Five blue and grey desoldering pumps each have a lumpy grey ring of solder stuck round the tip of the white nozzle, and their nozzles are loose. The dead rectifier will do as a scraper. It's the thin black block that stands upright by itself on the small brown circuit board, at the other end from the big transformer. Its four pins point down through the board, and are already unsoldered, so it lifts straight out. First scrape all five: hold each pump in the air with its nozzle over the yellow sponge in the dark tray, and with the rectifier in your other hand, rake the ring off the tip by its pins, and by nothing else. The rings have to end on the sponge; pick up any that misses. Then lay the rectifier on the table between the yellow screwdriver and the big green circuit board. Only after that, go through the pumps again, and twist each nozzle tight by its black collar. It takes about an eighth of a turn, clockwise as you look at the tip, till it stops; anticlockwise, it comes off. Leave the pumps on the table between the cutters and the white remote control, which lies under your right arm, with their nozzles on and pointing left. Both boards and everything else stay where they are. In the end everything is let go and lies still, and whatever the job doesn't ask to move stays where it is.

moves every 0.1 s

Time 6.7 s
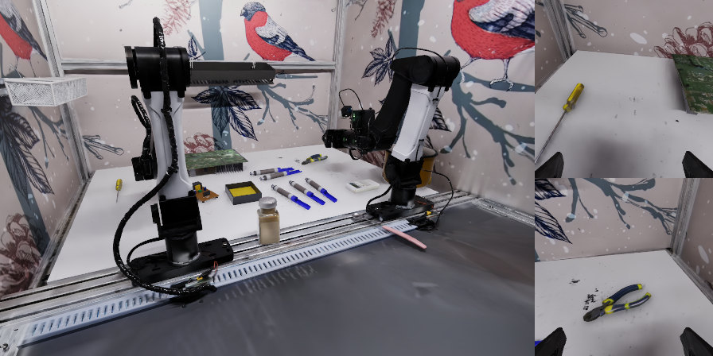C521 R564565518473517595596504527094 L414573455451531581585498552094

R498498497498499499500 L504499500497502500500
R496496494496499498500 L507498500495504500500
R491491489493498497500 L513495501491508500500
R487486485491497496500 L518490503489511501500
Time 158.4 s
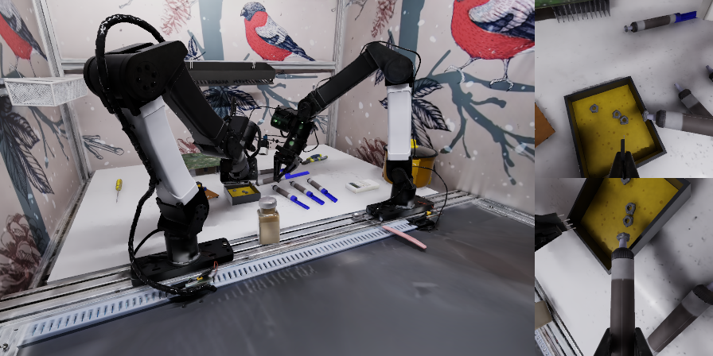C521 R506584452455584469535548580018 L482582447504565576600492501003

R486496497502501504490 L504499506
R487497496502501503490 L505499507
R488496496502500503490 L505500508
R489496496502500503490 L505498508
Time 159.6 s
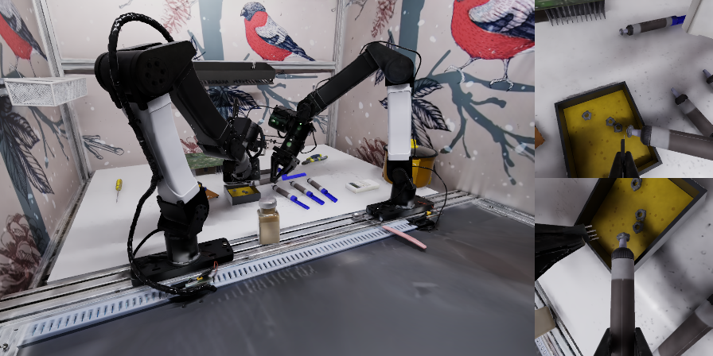C521 R504584450453583470535548580018 L484582449505564577600492500003

R495497501
R497497501
R498498501
R498498501
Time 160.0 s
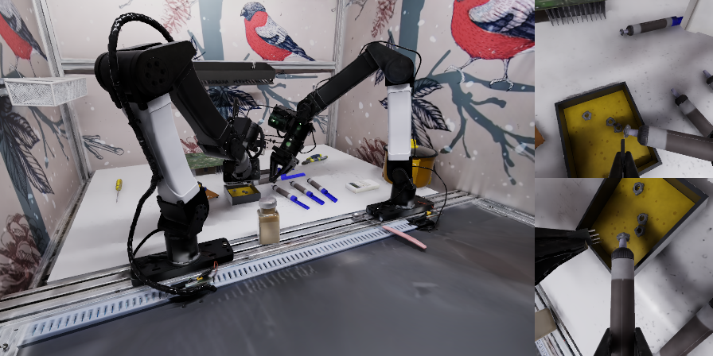C521 R503583450452583471535549580018 L484582449505564577600492501003

R498498501
R498498501
R499499501
hold
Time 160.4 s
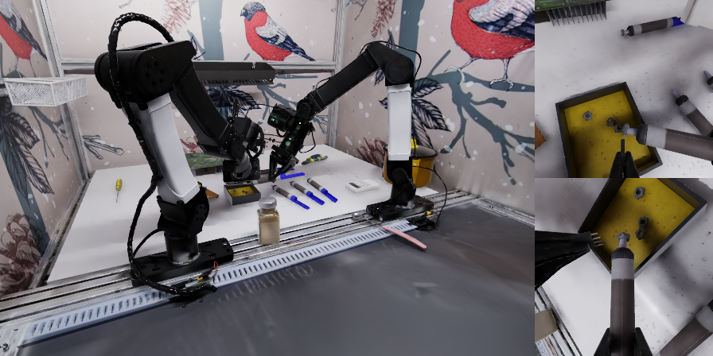C521 R502583450452583471535549580018 L483582449505564577600492501003

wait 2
L501502501
L502504503
L503506505
L504507506
L503505505
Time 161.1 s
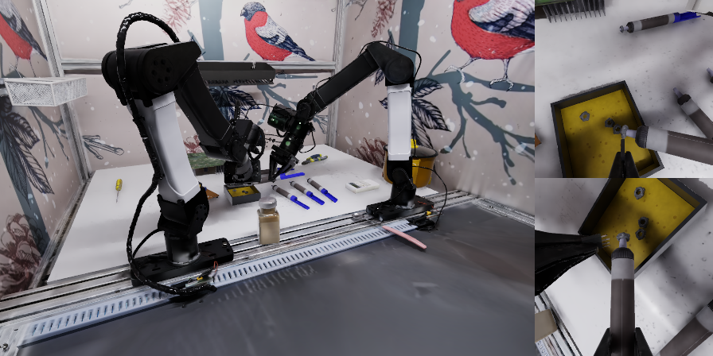C521 R502583450452583471535549580018 L484584450504565576600492501003

L502501504
L501500503
L501500503
L501501503
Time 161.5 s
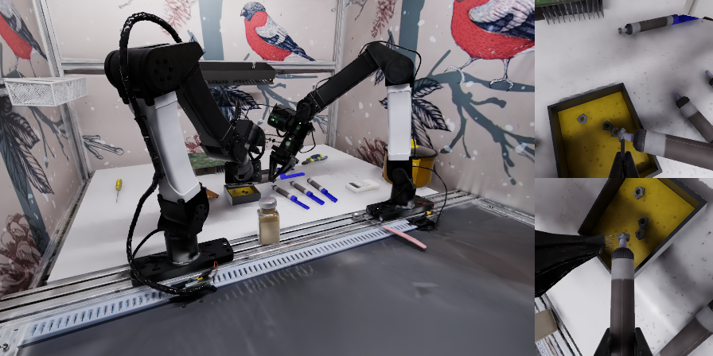C521 R502583450452583471535549580018 L485584451505564577600492501003

L501502502
L500502502
L500501502
L500502502
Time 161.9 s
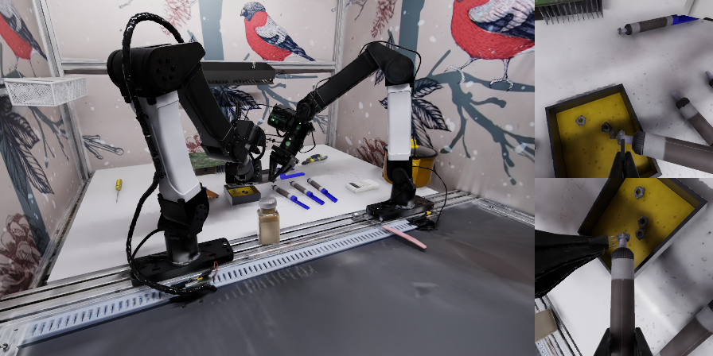C521 R502583450452583471535549580018 L485585451505564577600492501003

L501502502
L501502502
L501502503
L501501503
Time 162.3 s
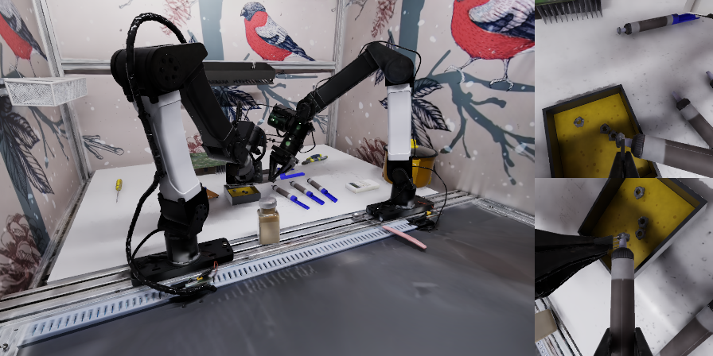C521 R502583450452583471535549580018 L485585452505564577600492501003

L501501503
L500501502
hold
hold
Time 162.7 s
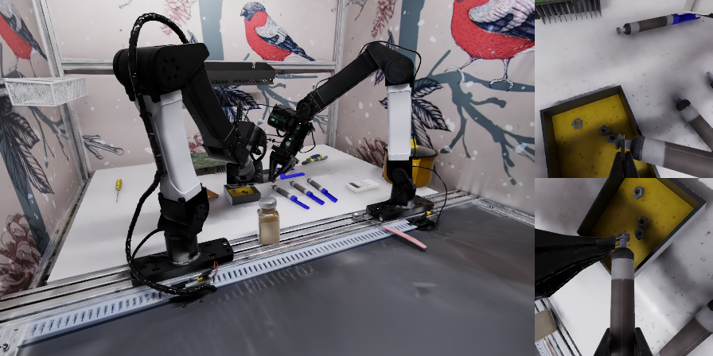C521 R502583451452583471535548580018 L485585453505564577600492501003

hold
L497501501
L495501501500499501498
L493502502500499502498
L491503502500498502498
L488504503500497503498
L486503503499497504498
L483503503499496504498
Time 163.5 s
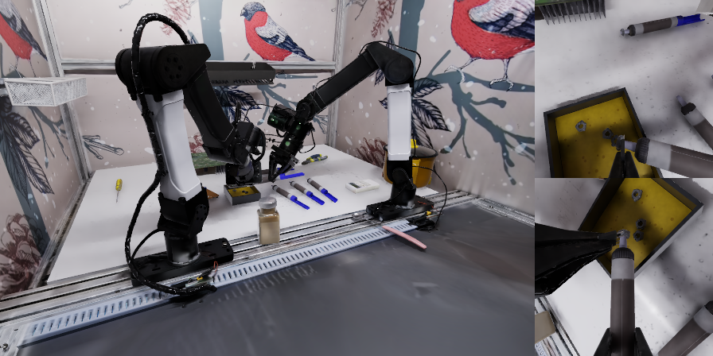C521 R502583451452583472535548580018 L483586454503564577600492503003

R501499498 L482503502499496505498
R501499498 L484502501499497505498
L486503501498498505498
L488503500498499505498
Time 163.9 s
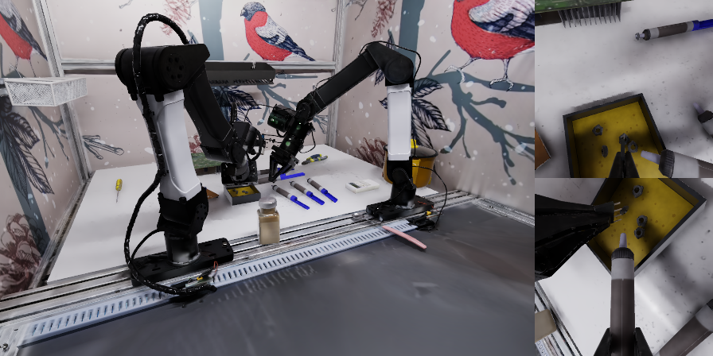C521 R503583450452583471535548580018 L480586455498563577600494507003

L489503500498499505498
L489503499498499505498
L489504499498499504498
L488504499497499505498
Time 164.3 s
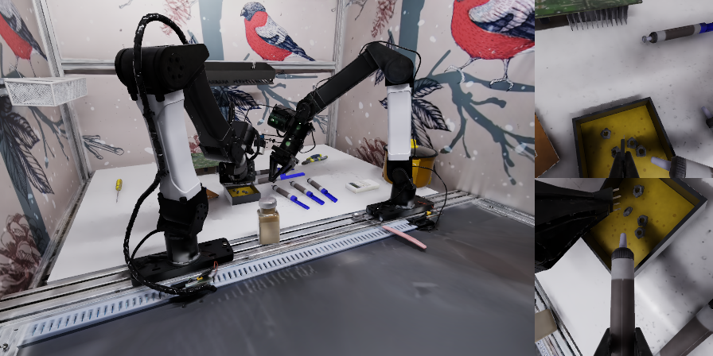C521 R503583450452583471535549580018 L478585455496563577600495509003

L488504499497499505498
L490504498497499504498
L492505497497500504498
L494505496497500504498
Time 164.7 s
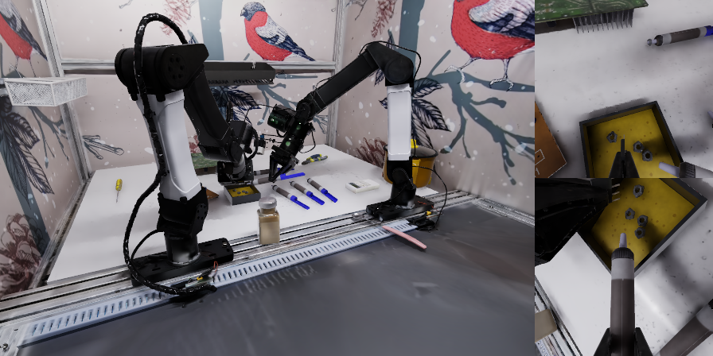C521 R503583450452583471535549580018 L476585456495563578599496510003

L495505496497500504498
L495505496497500503498
L496505496497501503498
L496505496497501503498
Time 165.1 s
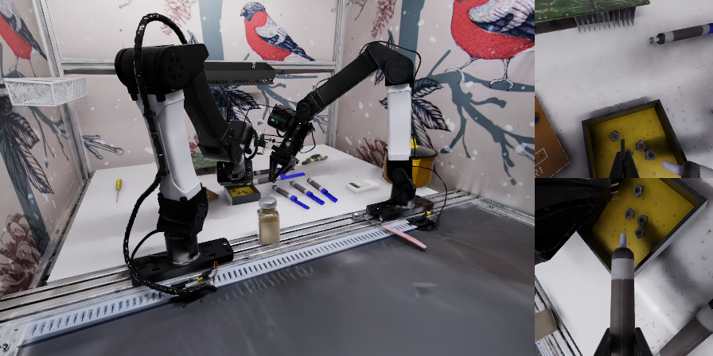C521 R503583450452583471535549580018 L475585456494564577599498510003

L497504497
L498503498
hold
hold
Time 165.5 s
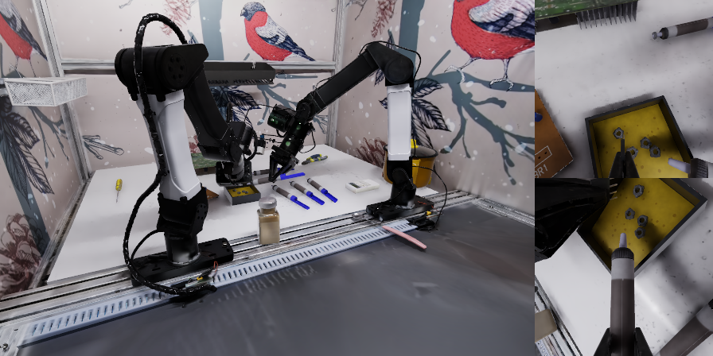C521 R503583450452583471535549580018 L475586455493565576600500509003

hold
hold
R504497500 L500498497500502498498
R509494499 L499497495500504496498
R515492503503497502490 L500494491501506494498
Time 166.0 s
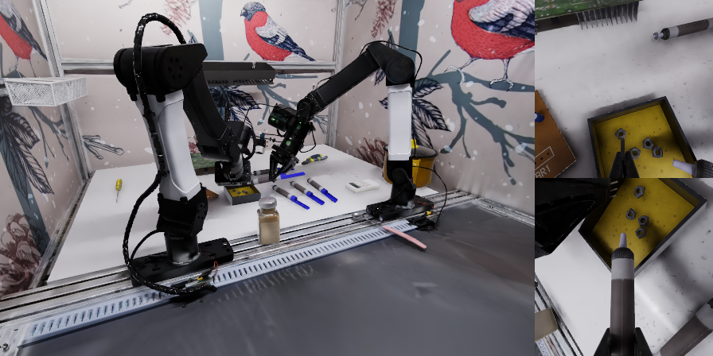C521 R503582450452583471534548581018 L474586455494565576600499509003

R520492506504493502490 L503492487501508493498
R518496517506489504490 L508493484500509494498
R515501526508485505490 L512494483500508495498
R511505533510480506490 L515497483499506496498
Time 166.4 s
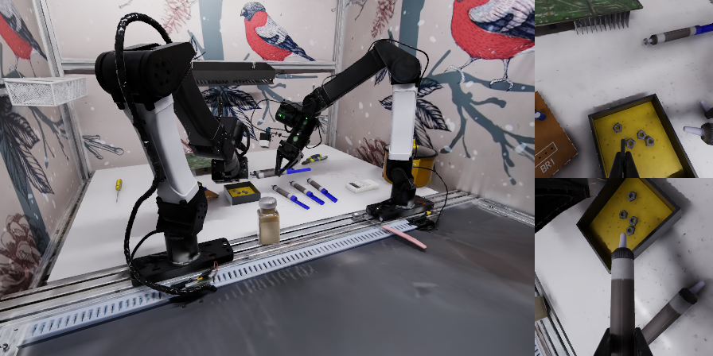C521 R508580457450582473525544586018 L474582452501563578600494504003

R507506536512476507490 L517499482498504497498
R502508539512474508490 L519500483498503498498
R503509538512473508490 L517500483
R504510537512473508490 L512499486
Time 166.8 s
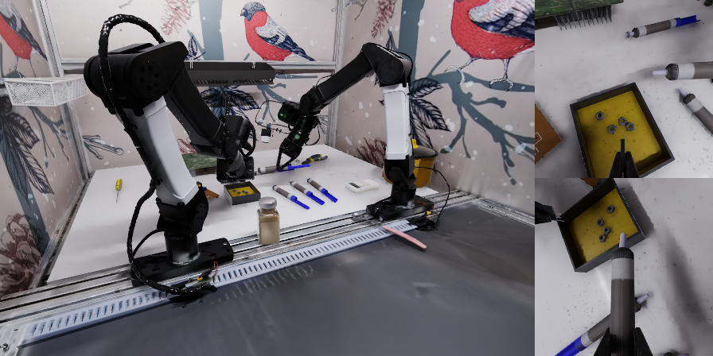C521 R508581471449581473503533594018 L480581448506564577600493498003

R505509536512472509490 L508498488
R505509536512472509490 L504498492500497498498
R505510535511472508490 L501498495500497498498
R505510534511473508490 L500498497
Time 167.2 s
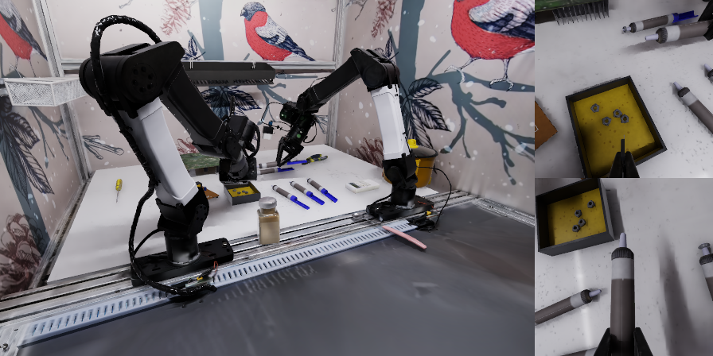C521 R508582486447581473477517596018 L481581446505565576600493499003

R506511532510473508490 L501498498
R507513528508475507490 L501497498
R507516525507477506490 L502496499
R506515511503483503490 L502497499
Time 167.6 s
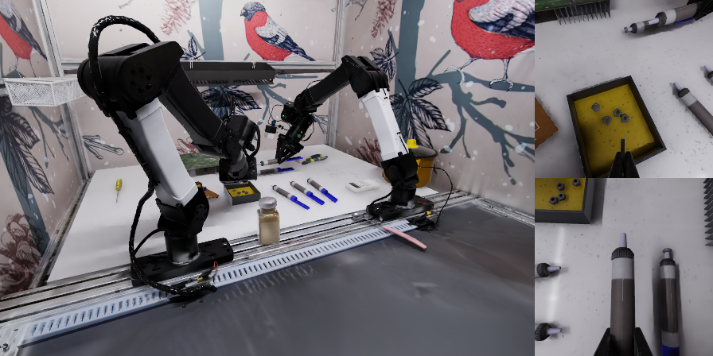C521 R509584498446580473456501590018 L482581446505564576600492500003

R505520503500487502490
R505523499498490501490
R504521499497493500490
R504522499496496500490
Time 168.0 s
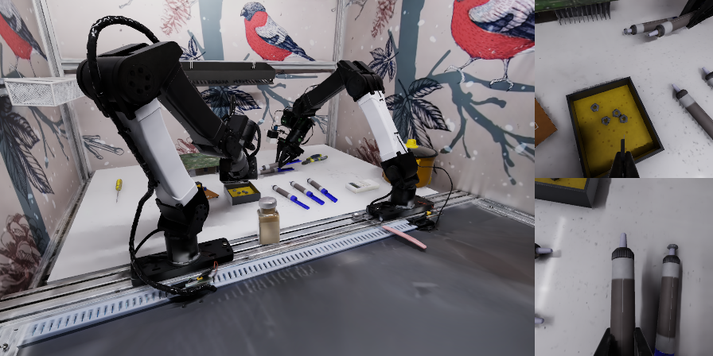C521 R509588500448580470447497585018 L482580446505564577600491501003

R503520498496499500490
R502519497496500500490
R503521495495500499490
R505523492494500498490
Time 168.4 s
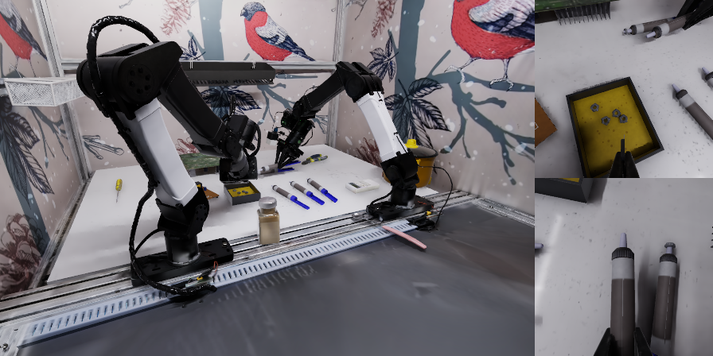C521 R509590501447580472447494584018 L482580446505564577600491501003

R506524491493500497490
R506523491493500497490
R506522491494501497490
R507521491494501498490
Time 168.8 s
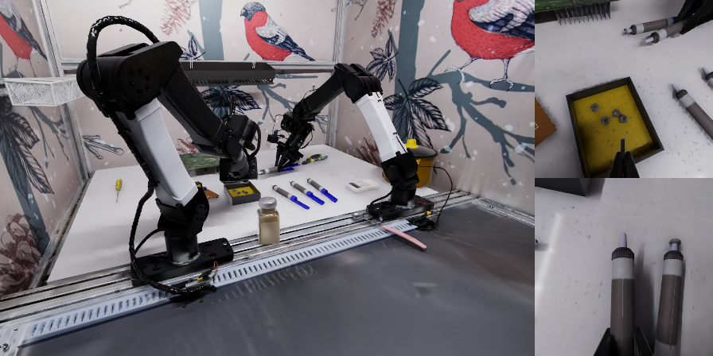C521 R509593501447580471446494584018 L482580446505564577600491501003

R507519491493501497490
R505515492494501498490
R505514493494501498490
R505514493494501498490
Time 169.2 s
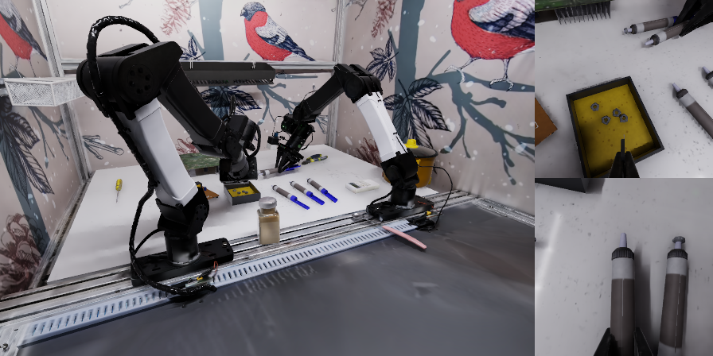C521 R509594500447580472446494584018 L482580446505564577600492501003

R506514492493501497490
R506513492494501497490
R505509494495501498490
R503503496497500499490
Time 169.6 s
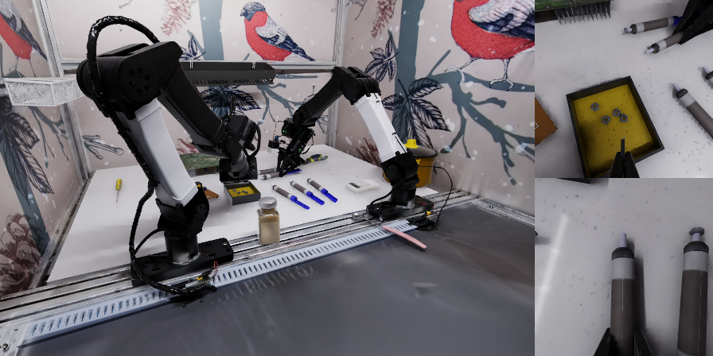C521 R510597499448579468446499584018 L482580446505564577600492501003

hold
hold
hold
hold
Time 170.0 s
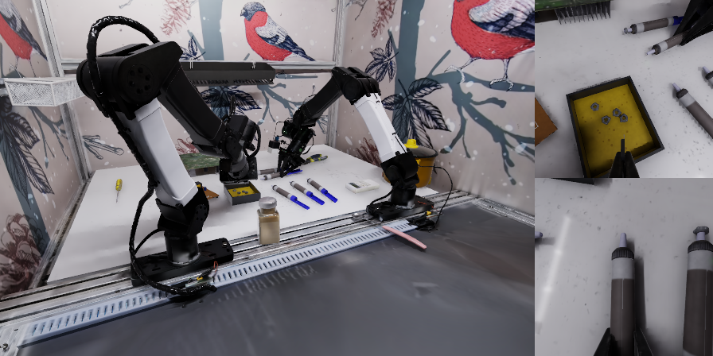C521 R511597498448579467447500585018 L482580446505564577600492501003

R499499501
R499499502
R499498502
R499498502
R499498502
R499499501
hold
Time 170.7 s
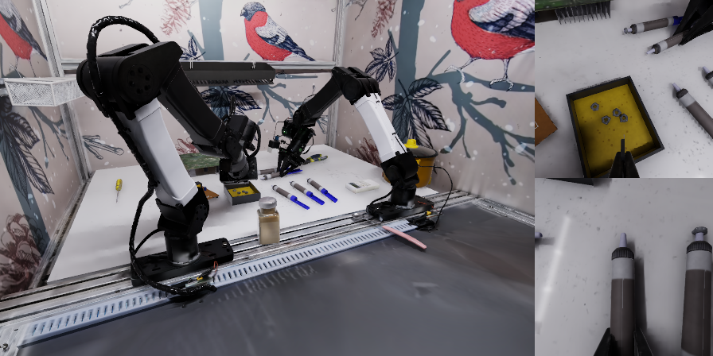C521 R511597498448579467447500585018 L482580446505564577600492501003

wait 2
R499501501
R499502501
R500503501
R499504501
R499503501
R500503500
R500502500500500500520
R500502500500500500520
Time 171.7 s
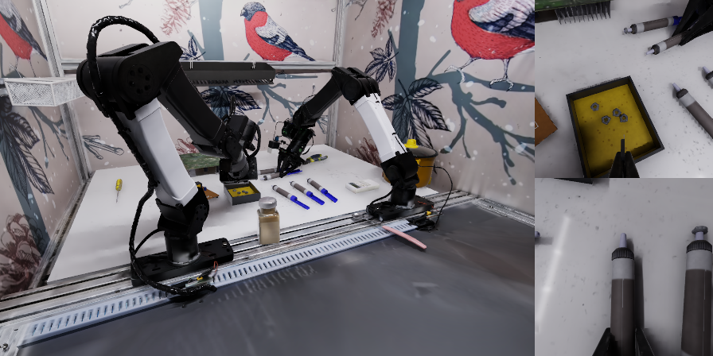C521 R510598499448579467447500585028 L482580446505564577600492501003

R500502500500500500517
hold
hold
R501502499
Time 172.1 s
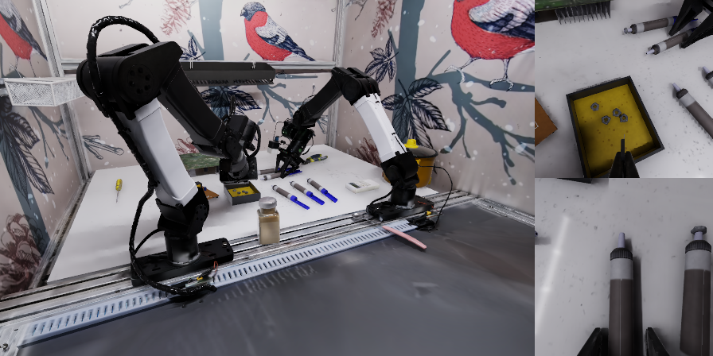C521 R510598499448579468447500585036 L482580446505564577600492501003

R501491499
R501481499
R501468499
R500456500
R495459507501503501500
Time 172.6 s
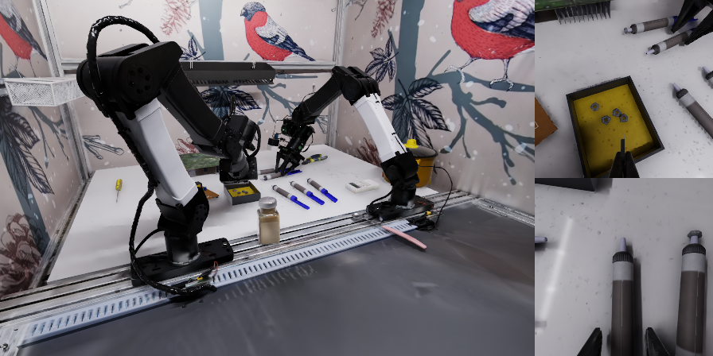C521 R510594499449579466447502585036 L482580446505564577600492501003

R491464513502507501500
R487474519502509501500
R486483520501510500500
R487489520501510500500
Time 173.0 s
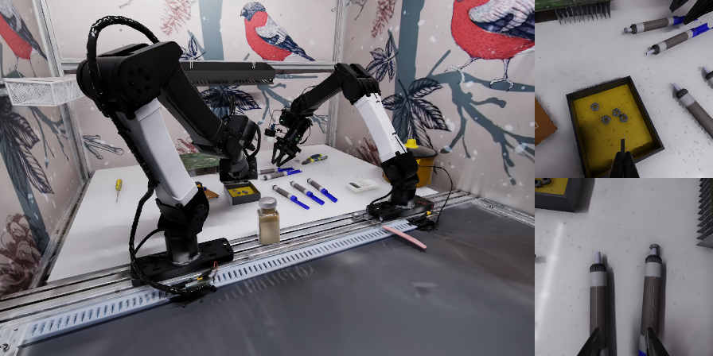C521 R506587504445578472452499588036 L482580446505564577600492501003

R490497515499508499500
R493504511499507498500
R493505511499505498500
R493503511500504498500
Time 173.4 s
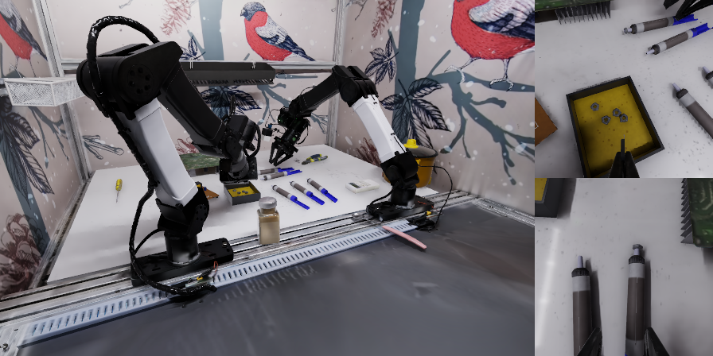C521 R504588508444578473457501590036 L482580446505564577600492501003

R493502511501503499500
R495502509501503499500
R496503508501503498500
R495502508502503499500
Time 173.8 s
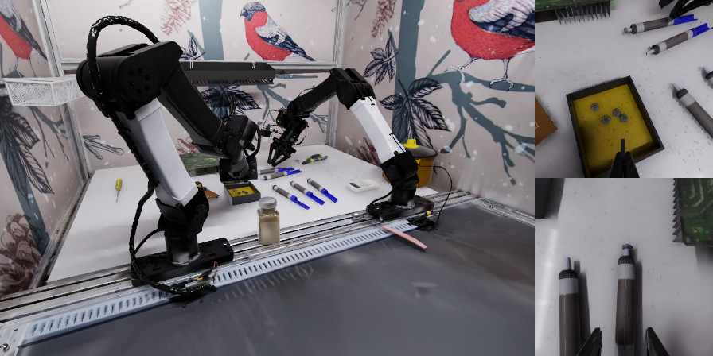C521 R503590509444578473459501591036 L482580446505564577600492501003

R496500507502503499500
R498499506502502499500
R499499505
R499499505
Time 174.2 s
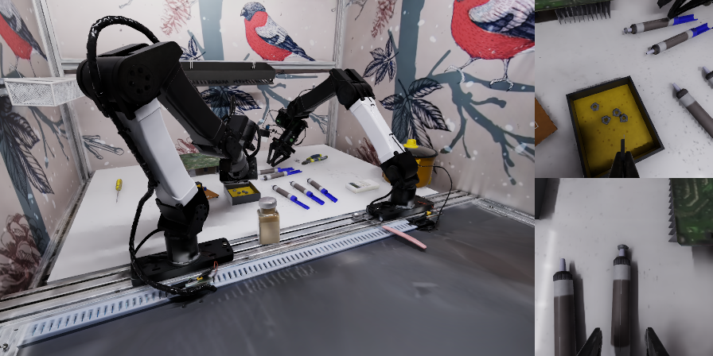C521 R502590510443578474460501592036 L482580446505564577600492501003

R498499504
R499499504
R500500503
hold
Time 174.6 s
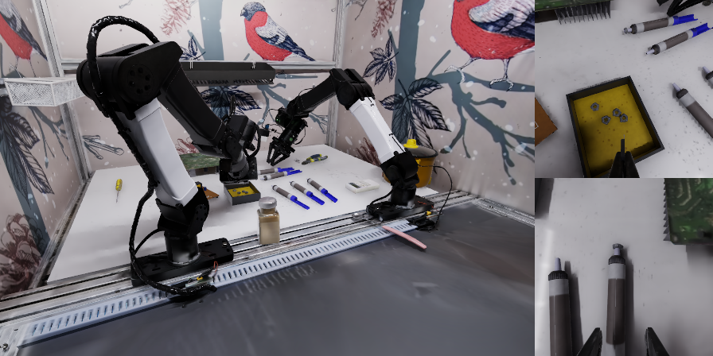C521 R502590511443579476461500592036 L482580446505564577600492501003

hold
hold
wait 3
R500503497
R499507495
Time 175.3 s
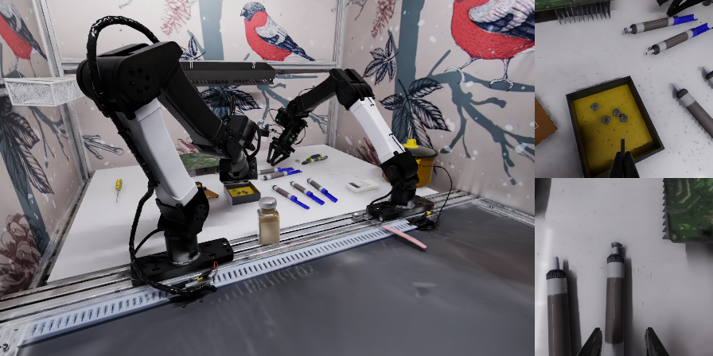C521 R502590512444579476461500592036 L482580446505564577600492501003

R500512493
R502516492
R502517491
R500512493
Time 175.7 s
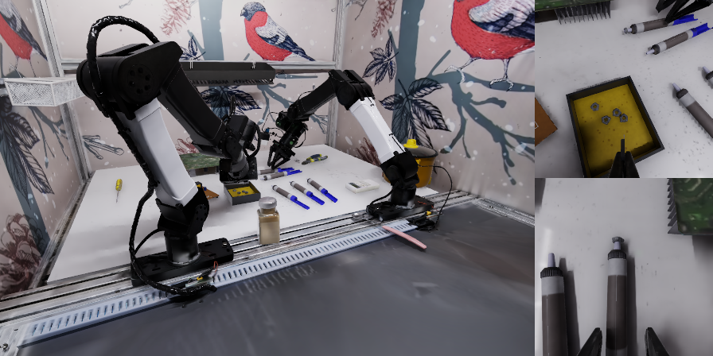C521 R502593511443579477462500592036 L482580446505564577600492501003

R499512494
R499512493
R501515492
R501517491
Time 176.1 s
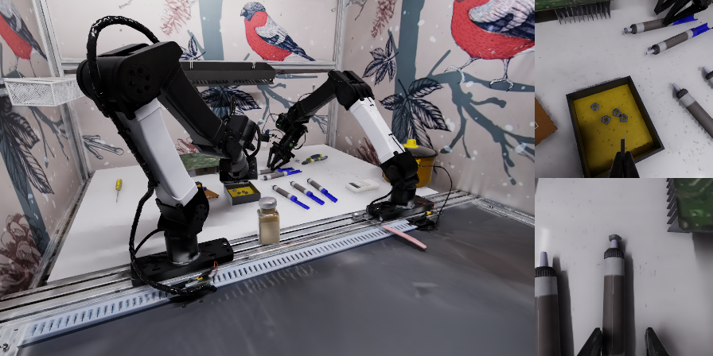C521 R502595511443579478462499592036 L482580446505564577600492501003

R501514491
R501511492
R501507492
R501506492
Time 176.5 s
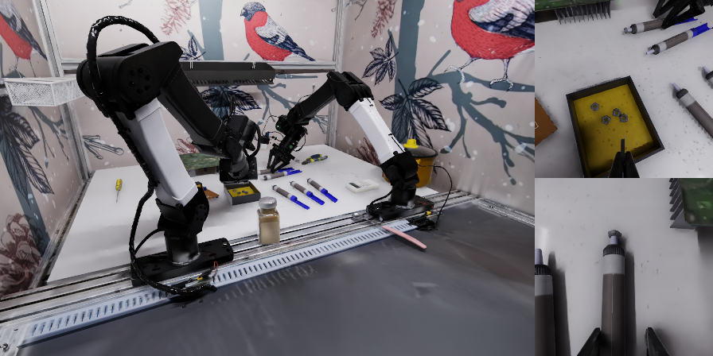C521 R502597511443579478462499592036 L482580446505564577600492501003

R501506492
R501506491
R501505492
R501503495
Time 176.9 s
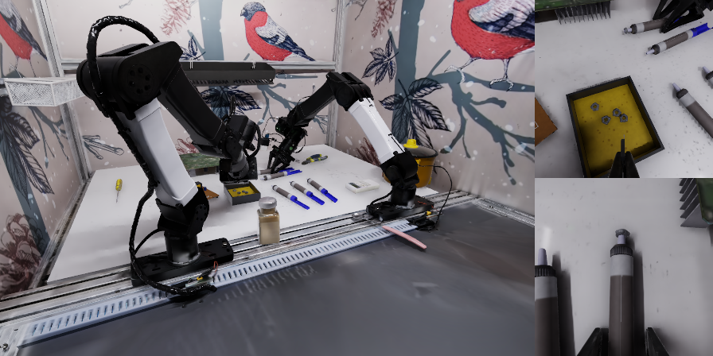C521 R502598510444579476461500592036 L482580446505564577600492501003

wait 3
R501499499
R501498498
R501498498500501500464
R501498499500501499464
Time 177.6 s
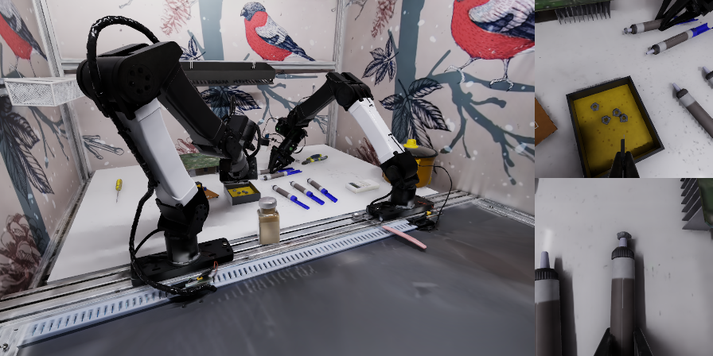C521 R502598509443578476461501592018 L482580446505564577600492501003

R502499500501501499484
R502498500501500499484
R502498500501500499484
R501492502502500499490
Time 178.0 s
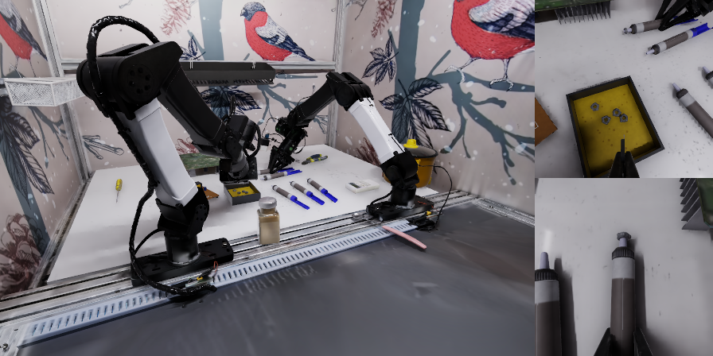C521 R502598509442578476462501592018 L482580446505564577600492501003

R500486503504500500490
R500478503503500500490
R500471503
R500462496500503500490
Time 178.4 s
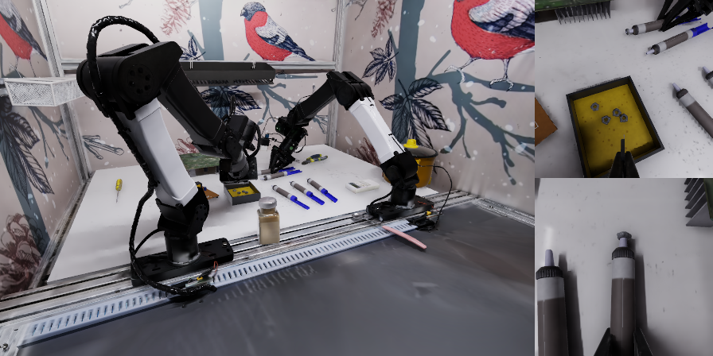C521 R503598508445580476462502593018 L482580446505564577600492501003

R497453491499505501490
R496451480496510500490
R497456468493513499490
R499468460489516497490
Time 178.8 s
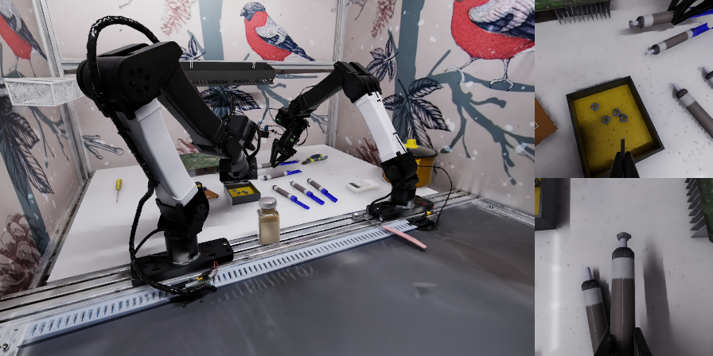C521 R504588500447581476470509595018 L482580446505564577600492501003

R499475459488518496490
R497480472491516498490
R496479474492517498490
R495477473492519499490
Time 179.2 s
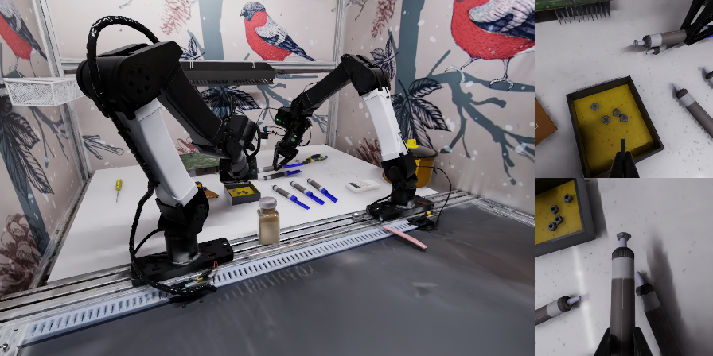C521 R506587486451583473486523596018 L482580446505564577600492501003

R494478478493516500490
R493476475493516500490
R492477474492517500490
R495480476493515500490
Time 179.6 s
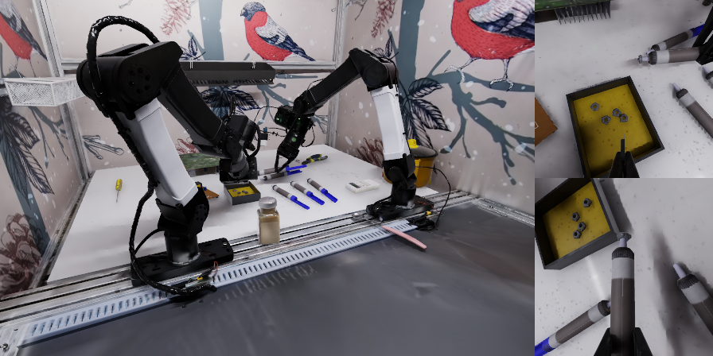C521 R508585475454584472502532595018 L482580446505564577600492501003

R494478472492516499490
R493478472491518499490
R493480477493516500490
R493481474492516500490
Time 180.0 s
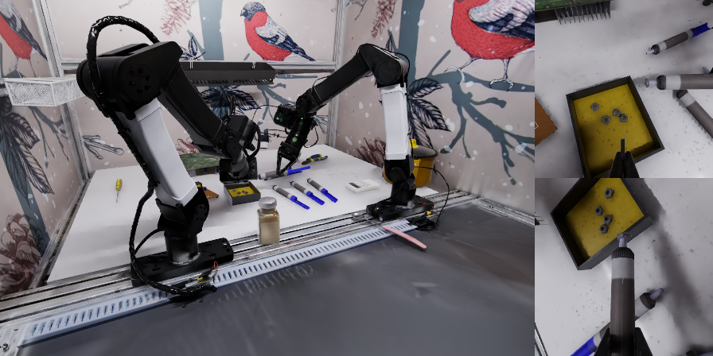C521 R509583464456585471517540590018 L482580446505564577600492501003

R491482476492516500490
R491483478493514501490
R487485481495512502490
R485488487496511503490 L501501501
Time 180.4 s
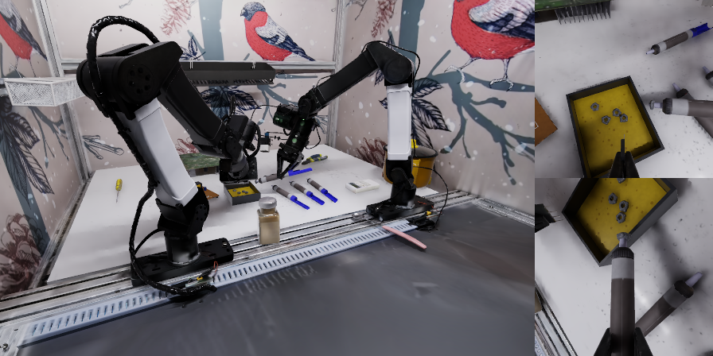C521 R509583455457585469530545584018 L482580446505564577600492501003

R484490489497509504490
R485489495499507505490
R484489498500504507490 L501502502
R483489500501503508490 L502503503
